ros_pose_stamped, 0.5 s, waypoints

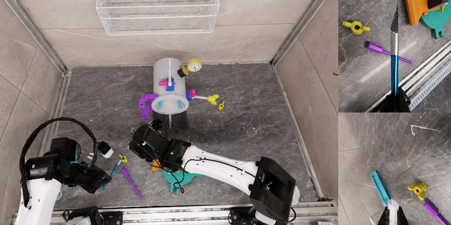R 259 158 136, 35 66 -67, -34 -58 -74, 10. L 137 242 141, 1 -47 -88, -47 -79 41, 7. Camera 33 30 838, 45 -2 -89, -4 -100 0
right_pose: {position: {x: 0.2592, y: 0.1579, z: 0.1360}, orientation: {x: -0.883, y: 0.234, z: -0.094, w: 0.397}}
right_gripper: {position: 0.0104}
left_pose: {position: {x: 0.1368, y: 0.2415, z: 0.1413}, orientation: {x: 0.943, y: -0.231, z: 0.065, w: 0.232}}
left_gripper: {position: 0.0066}

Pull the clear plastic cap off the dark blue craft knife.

right_pose: {position: {x: 0.2480, y: 0.0391, z: 0.1207}, orientation: {x: -0.916, y: 0.172, z: -0.148, w: 0.330}}
right_gripper: {position: 0.0000}
left_pose: {position: {x: 0.2028, y: 0.3519, z: 0.1138}, orientation: {x: 0.978, y: -0.133, z: 0.127, w: 0.094}}
left_gripper: {position: 0.0000}
